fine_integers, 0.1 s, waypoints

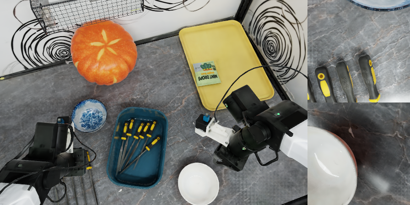R 220 -213 121, -1 31 -95, 55 -79 -26, 25. L 349 170 92, 32 -7 -95, -25 -97 -1, 24. Camera 148 -3 754, 41 -13 -90, -31 -95 0
22028,-21279,12098,-27155,-8239,-1129,2543,34934,17040,9177,30442,-3853,5136,2432

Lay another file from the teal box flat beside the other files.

22062,-21302,12119,-27134,-8026,-1118,2648,33961,11534,10948,29895,-6169,4455,2373
